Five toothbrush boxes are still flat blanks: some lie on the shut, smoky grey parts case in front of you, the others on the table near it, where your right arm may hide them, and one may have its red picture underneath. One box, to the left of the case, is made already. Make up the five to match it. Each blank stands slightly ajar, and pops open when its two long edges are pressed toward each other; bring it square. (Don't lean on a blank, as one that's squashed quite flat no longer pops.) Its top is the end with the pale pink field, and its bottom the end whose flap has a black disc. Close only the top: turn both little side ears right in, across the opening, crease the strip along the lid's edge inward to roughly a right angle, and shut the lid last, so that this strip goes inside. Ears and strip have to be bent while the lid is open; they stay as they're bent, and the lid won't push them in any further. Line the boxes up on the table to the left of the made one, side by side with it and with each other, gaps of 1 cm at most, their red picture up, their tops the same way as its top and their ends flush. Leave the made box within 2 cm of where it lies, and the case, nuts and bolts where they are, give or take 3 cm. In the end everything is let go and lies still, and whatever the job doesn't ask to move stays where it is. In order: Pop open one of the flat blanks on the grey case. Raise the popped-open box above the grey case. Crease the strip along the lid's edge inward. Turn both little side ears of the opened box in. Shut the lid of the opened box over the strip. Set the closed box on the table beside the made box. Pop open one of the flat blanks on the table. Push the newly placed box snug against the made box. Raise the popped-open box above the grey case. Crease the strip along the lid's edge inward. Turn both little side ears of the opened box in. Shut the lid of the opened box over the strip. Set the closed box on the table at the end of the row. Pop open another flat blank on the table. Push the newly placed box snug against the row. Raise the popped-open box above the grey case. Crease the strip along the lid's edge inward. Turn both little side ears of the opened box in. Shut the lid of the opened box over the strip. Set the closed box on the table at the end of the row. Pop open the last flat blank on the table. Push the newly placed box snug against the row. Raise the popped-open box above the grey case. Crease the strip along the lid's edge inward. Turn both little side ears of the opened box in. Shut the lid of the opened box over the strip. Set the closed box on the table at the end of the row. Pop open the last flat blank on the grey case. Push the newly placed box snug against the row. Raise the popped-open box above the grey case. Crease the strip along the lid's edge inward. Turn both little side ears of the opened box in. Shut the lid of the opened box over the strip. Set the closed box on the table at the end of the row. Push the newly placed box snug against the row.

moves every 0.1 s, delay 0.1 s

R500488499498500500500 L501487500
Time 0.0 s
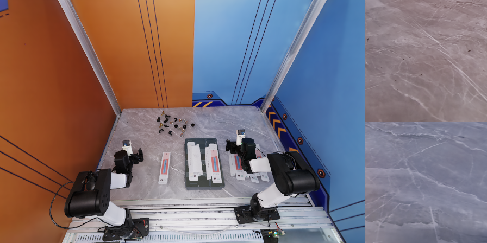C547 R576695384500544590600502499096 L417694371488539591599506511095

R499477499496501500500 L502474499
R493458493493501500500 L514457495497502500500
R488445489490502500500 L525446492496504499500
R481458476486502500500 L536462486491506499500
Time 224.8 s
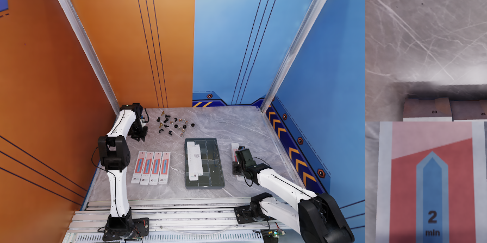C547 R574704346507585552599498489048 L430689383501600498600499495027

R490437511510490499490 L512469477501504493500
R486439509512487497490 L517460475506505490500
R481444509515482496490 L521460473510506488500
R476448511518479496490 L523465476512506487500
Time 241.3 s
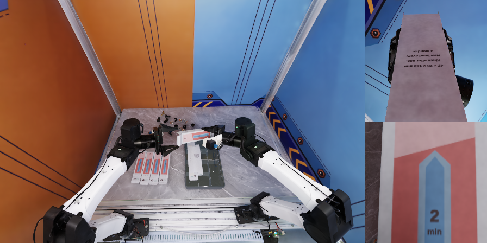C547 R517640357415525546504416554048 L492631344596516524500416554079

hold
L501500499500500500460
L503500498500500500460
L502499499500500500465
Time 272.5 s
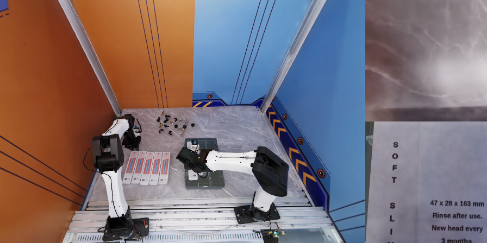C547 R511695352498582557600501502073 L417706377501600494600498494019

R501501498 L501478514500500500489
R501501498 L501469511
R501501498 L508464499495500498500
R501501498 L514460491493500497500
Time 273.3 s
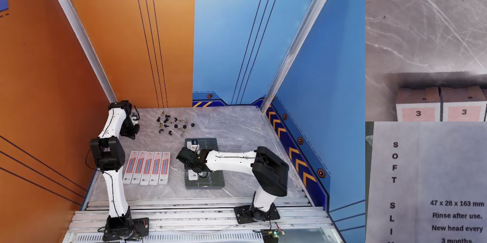C547 R511695352498582557600501502073 L422684383504600500600496495000

R501501498 L542499493497497490500
R501501498 L544499495498496490500
R501501498 L549498496499496489500
R501501498 L542497498501496490500
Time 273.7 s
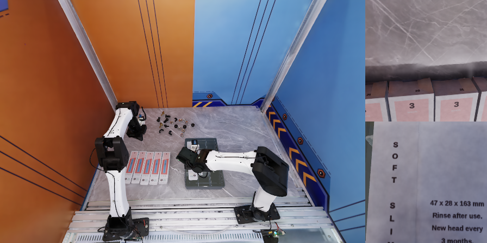C547 R511695352498582557600501502073 L434685380512599496599488496000

R501501498 L546495499502497490500
R501501498 L547494500503496489500
R501501498 L552494501503496488500
R501501498 L542495501502496490500
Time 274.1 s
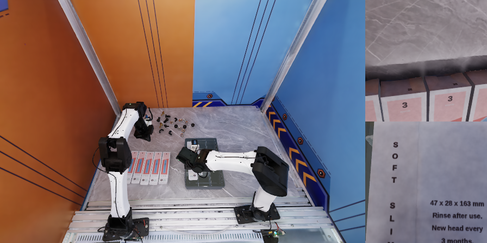C547 R511695352498582557600501502073 L446684379520598497598480498000

R501501498 L545495501502496489500
R501501498 L546495501502496489500
R501501498 L552495500503496488500
R501501498 L543494501503497490500
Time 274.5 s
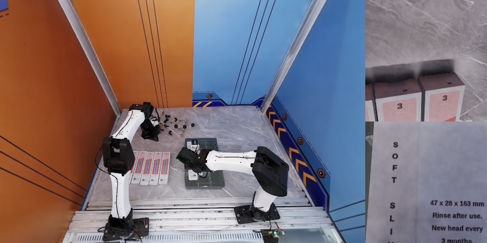C547 R511695352498582557600501502073 L458684378528596498596472500000

R501501498 L546494501503497489500
R501501498 L547494503503496489500
R501501498 L551496502502496488500
R501501498 L542496503502497490500
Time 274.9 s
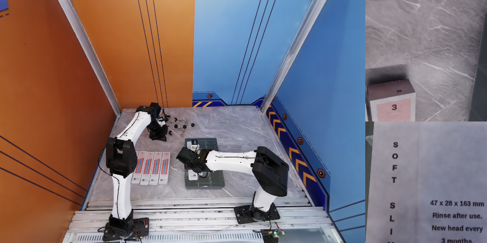C547 R511695352498582557600501502073 L471684377536593501593464501000

R501501498 L545497503502498491500
R501501498 L547498503502497492500
R501501498 L547500503501497492500
R501501498 L548504504501498493500
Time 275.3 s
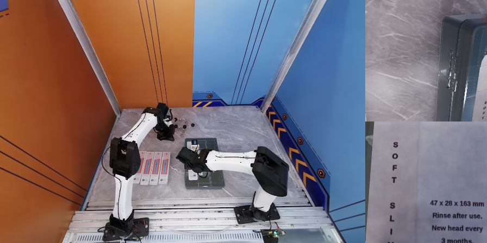C547 R511695352498582557600501502073 L482683377542591504591458502000

R501501498 L543507505500498495500
R501501498 L538510508499498496500
R501501498 L533512509499498497500
R501501498 L529514508
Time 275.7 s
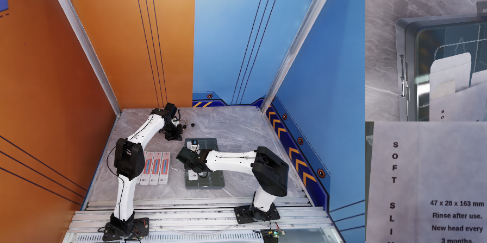C547 R511695352498582557600501502073 L494682377545589505589455502000

R501501498 L525514506
R501501498 L522512506
R501501498 L520512506
R501501498 L518512506
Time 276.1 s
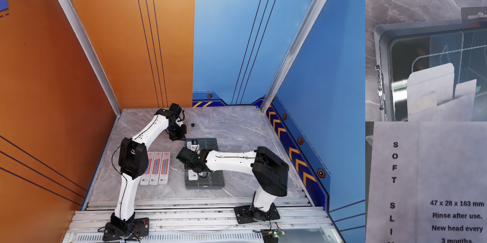C547 R511695352498582557600501502073 L499684378546589505589454503000

R501501498 L518512506
R501501498 L519513506
R501501498 L517513505
R501501498 L513513504
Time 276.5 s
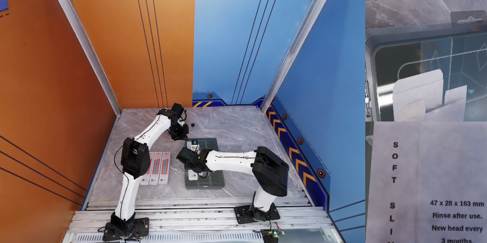C547 R511695352498582557600501502073 L502684379547588506588453503000

R501501498 L510512503
R501501498 L509511504
R501501498 L509511504
R501501498 L508511504
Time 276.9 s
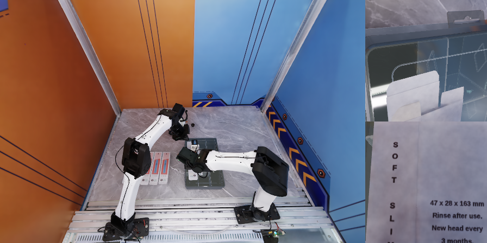C547 R511695352498582557600501502073 L503684379547588505588453503000

R501501498 L507510503
R501501498 L505507501
R501501498 L503501502
R501501498 L501498502
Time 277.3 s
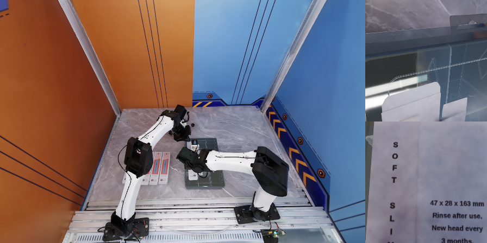C547 R511695352498582557600501502073 L504688379546589504589454504000

R501501498 L500498501
R501501498
R501501498
R501501498
R501501498
R501501498
R501501498
R501501498
R501501498
R501501498
R501501498
R501501498
R501501498
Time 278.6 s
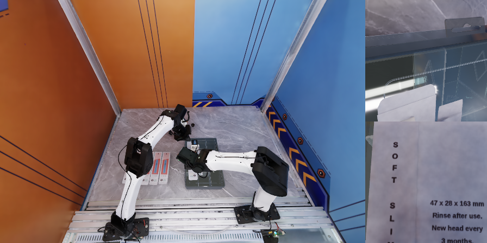C547 R511695352498582557600501502073 L505687379547588505588453503000

R501501498
R501501498
R501501498
R501501498 L505505500
R501501498 L510510500
R501501498 L513515501
R501501498 L516518501
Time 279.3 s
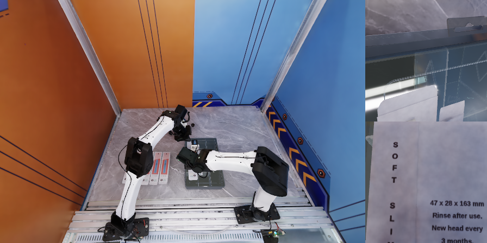C547 R511695352498582557600501502073 L506688379546588505588453504000

R501501498 L512518501
R501501498 L508517502
R501501498 L505514503
R501501498 L503513503
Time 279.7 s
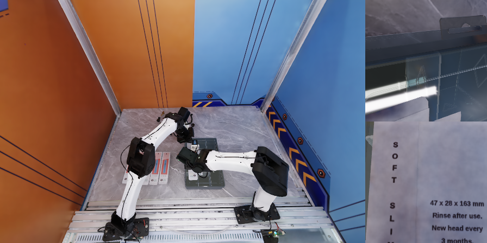C547 R511695352498582557600501502073 L509691379547588505588453503000

R501501498 L503515502
R501501498 L502517501
R501501498 L503515502
R501501498 L503515502
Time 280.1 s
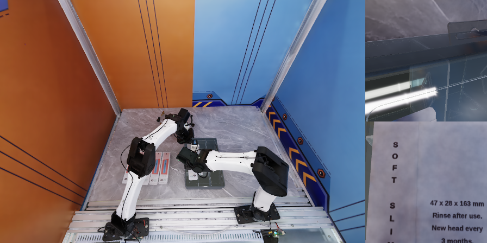C547 R511695352498582557600501502073 L509694379546588505588453504000

R501501498 L503515502
R501501498 L503513502
R501501498 L503510502
R501501498 L503510502
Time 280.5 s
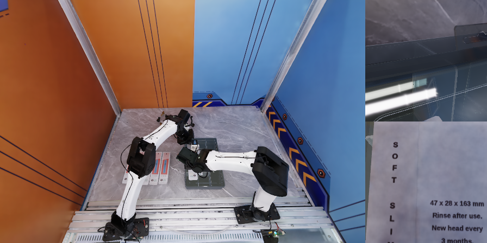C547 R511695352498582557600501502073 L509695379547588505588453504000

R501501498 L503509502
R501501498 L503509502
R501501498 L503509502
R501501498 L502509502
R501501498 L502509501
R501501497 L502508500
R500501497 L501508500
R500501497 L501508500
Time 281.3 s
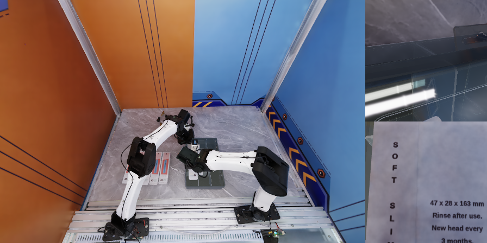C547 R511695352498582557600501501073 L509696379548588505588452503000

R500501498 L499512498498500502500
R500501500500500500490 L498515496497500503500
L496518495496500504500
L495522493495500504500
L495522493495500504500
L493524492494500505500
L492527491493499506500
R499500499 L491528490492499507500
R499500499500499497490 L491528490492499507500
R499499499500500495490 L491528490492499507500
R499498499500500493490 L491528490492500507500
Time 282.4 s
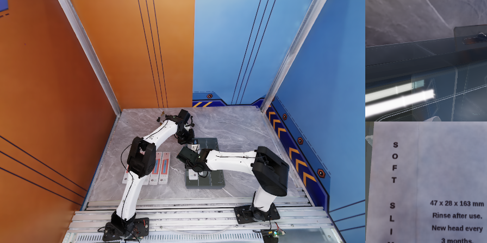C547 R511695353499582557600501501073 L510696379548588506588452503000

R499498500500500491490 L491528490492500507500
R499498500501500491490 L491527489493500507500
R499498500502500491490 L490527489493500507500
R499498500502499491490 L490527489493500507500
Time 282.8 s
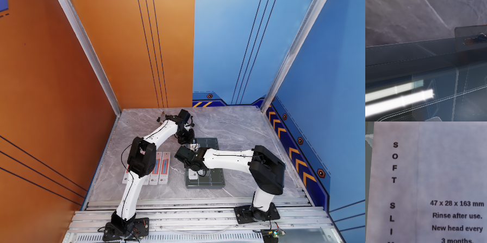C547 R511694353503583556600496500073 L510696380548587506587452504000

R499497499502499490490 L490528489493500507500
R499498500502498491490 L490528489493500507500
R500498500502498493490 L490527489493500507500
R500499499501498495490 L490527489493500507500
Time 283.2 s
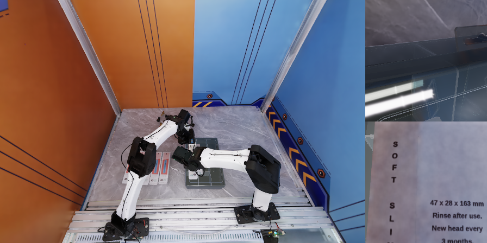C547 R511693353508582556600490500073 L510696380548587506587451504000

R500499499501498496490 L490527489492499507500
R499499500501498496490 L490527489492499507500
R500500499501498496490 L490527489492500507500
R499500499501499497490 L489528489493500507500
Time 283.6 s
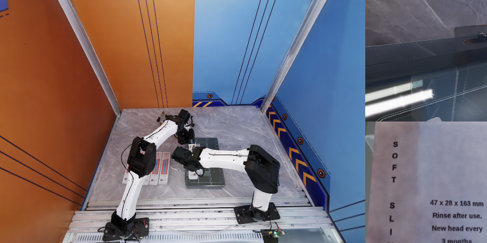C547 R511693353510582557599488500072 L510696380549587506587451504000

L489527489493500507500
L489528489493500507500
L489528489493500508500
L489528489492500508500
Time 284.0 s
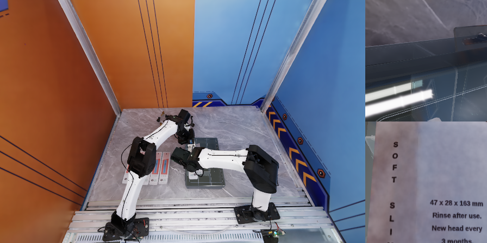C547 R511693353511581557599486500072 L510696380549587506587451504000

L489528489493500508500
R499500499499499497490 L489528489492500508500
R499499499499499494490 L489527489492500507500
R499498499499499492490 L489528489493500508500
R499498499499499491490 L489528488493500508500
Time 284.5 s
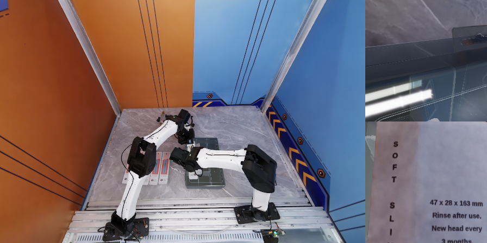C547 R511693353514581557598482501071 L510696380549587506587451504000

R500499499499500494490 L488528488492499508500
R500500499499500497504 L487528488492499509500
L485529488492499509500
L483529488492499510500
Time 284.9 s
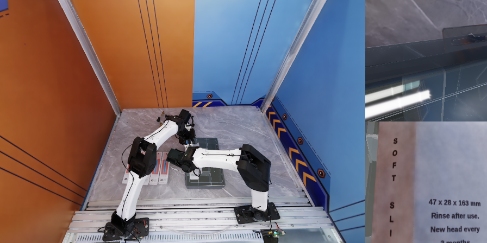C547 R511692353520579558597474502068 L512695380550586506586449503000

L483528488492499510500
L483528488492499510500
L483528488492499510500
L483528488492499510500
R500501500499501502522 L487521491494499507500
R499501499499501502522 L492514494496500505500
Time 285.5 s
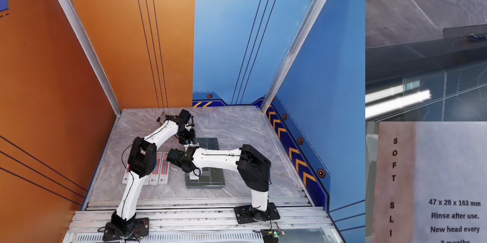C547 R511692353520579558597474502072 L512696380550586506586449503000

R499502499499501502514 L496507497498500502500
R498503498 L500500500500500500500
R498503498 L499495502
R498504497 L498490505
R499505497498500506500 L497482508
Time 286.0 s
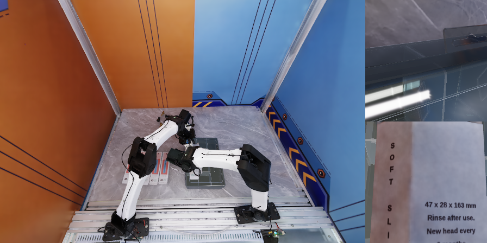C547 R511691353520578559597474501089 L512696380550586506586449503000

R500506497498500511500 L496474510
R501507496497500516500 L488467504500501499500
R501508496497500518500 L480462499501501498500
R501507496497499518500 L466464491501502496500
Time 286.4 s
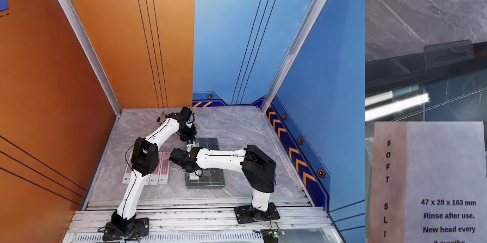C547 R512692353514580558599483500089 L513693383550586506586449502000

R500506497497498517500 L458459486503502493500
R499505497498498513500 L463454486505502492500
R498503498498498508500 L470446491509503489500
R498501498499498504500 L477448494511504488500
